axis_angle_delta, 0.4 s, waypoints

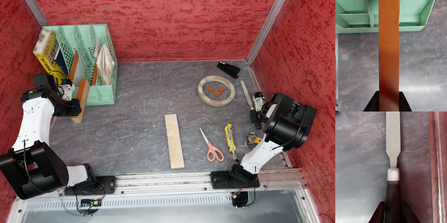R 316 -490 18, 51 -12 -85, 1 -99 14, 22. L 284 367 169, 42 -4 -91, 1 -100 5, 22. Camera -164 -1 848, 53 -3 -85, -4 -100 1

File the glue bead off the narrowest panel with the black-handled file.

right position: -0.2 0.1 -0.2; rotation: 0.49 0.84 -0.22 0.9; gripper: 0.0
left position: 0.3 1.2 0.0; rotation: 0.71 -0.13 0.69 3.4; gripper: 0.0
